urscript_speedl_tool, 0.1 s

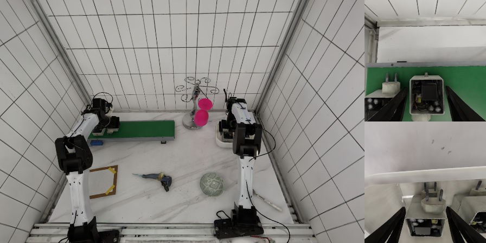R 259 813 634, 0 100 1, 99 0 -12, 76. L -443 780 688, -1 87 49, 100 0 2, 72. Camera 860, -2 74 67, 100 2 0

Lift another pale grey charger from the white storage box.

speedl(in_tool([-0.002, -0.002, 0.004, 0.00, 0.00, 0.00]), a=5) # right
rq_move(69) # right
speedl(in_tool([0.042, 0.002, -0.078, -0.01, 0.14, 0.00]), a=5) # left
rq_move(57) # left
